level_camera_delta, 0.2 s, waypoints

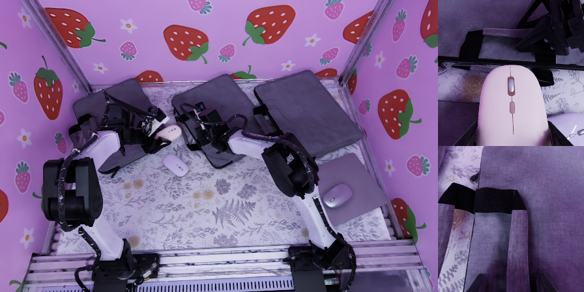R -75 863 567, -39 67 63, 86 1 51, 47. L -213 809 498, 61 68 41, 57 -2 -82, 59. Camera 910, -1 87 49, 100 2 0

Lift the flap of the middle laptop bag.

R503506503498500498500 L500500500500500500495
